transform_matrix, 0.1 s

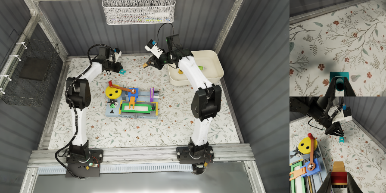R 452 -73 259, 37 74 -56, 88 -48 -5, 25. L 569 123 82, 49 -46 -74, -49 -85 20, 11. Camera -182 -48 959, 50 1 -86, -3 -100 -3
right matrix: 0.309 0.877 0.367 0.452 0.476 -0.477 0.739 -0.073 0.823 -0.053 -0.565 0.259; gripper: 0.025
left matrix: 0.719 -0.492 0.491 0.569 -0.268 -0.848 -0.457 0.123 0.642 0.197 -0.741 0.082; gripper: 0.011

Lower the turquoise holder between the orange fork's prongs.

right gripper: 0.000
left matrix: 0.827 -0.376 0.417 0.532 0.011 -0.732 -0.682 0.065 0.562 0.569 -0.601 0.164; gripper: 0.000
